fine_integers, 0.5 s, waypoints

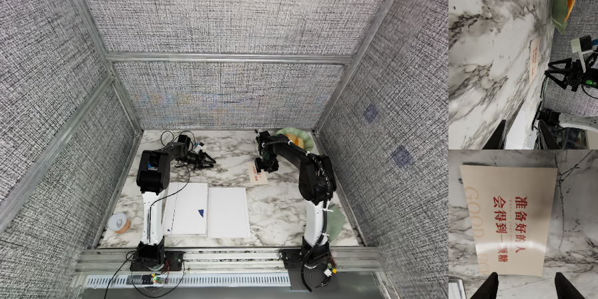R 390 -175 54, 5 1 -100, 10 -99 -1, 56. L 433 93 67, -3 -92 -39, 1 -39 92, 31. Camera -141 52 868, 64 -2 -77, -2 -100 2
39045,-17502,5401,-31289,-1569,-772,5609,43284,9341,6699,19748,-75,-432,3146

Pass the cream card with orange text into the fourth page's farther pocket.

40870,-15476,4024,-31555,-1091,-112,8000,44671,1606,5660,19735,431,235,3158
